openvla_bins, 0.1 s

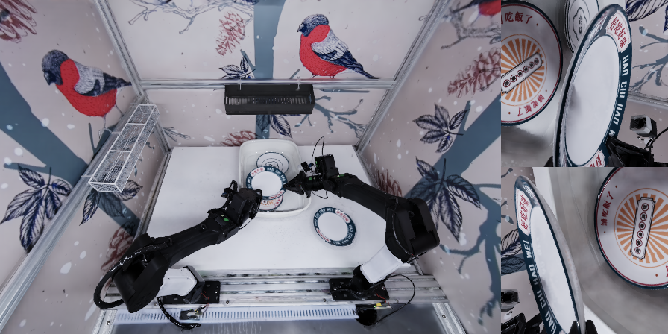R 151 82 853, -82 17 54, 50 65 57, 4. L 31 113 811, 43 -30 86, 23 -88 -42, 33. Camera 868, 0 -65 -76

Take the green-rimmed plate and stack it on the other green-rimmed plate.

128 128 128 128 128 128 0 128 128 127 128 128 128 92
